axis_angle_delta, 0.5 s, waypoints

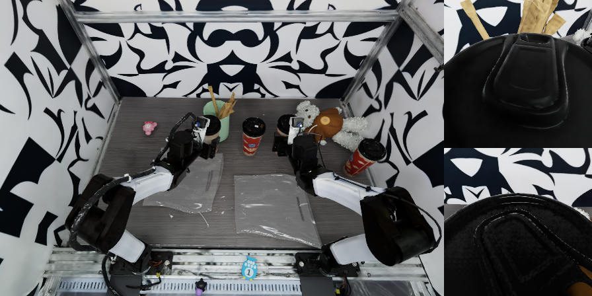R 421 -200 154, 94 4 -34, 4 -100 1, 77. L 415 95 154, 83 -44 -34, -46 -89 0, 78. Camera -87 41 854, 54 0 -84, 1 -100 0

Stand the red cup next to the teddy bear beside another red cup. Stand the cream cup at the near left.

right position: -0.8 -1.1 0.0; rotation: 0.05 -0.06 -1.00 2.9; gripper: 7.6
left position: -1.2 2.2 0.1; rotation: -0.01 -0.02 1.00 5.3; gripper: 7.6
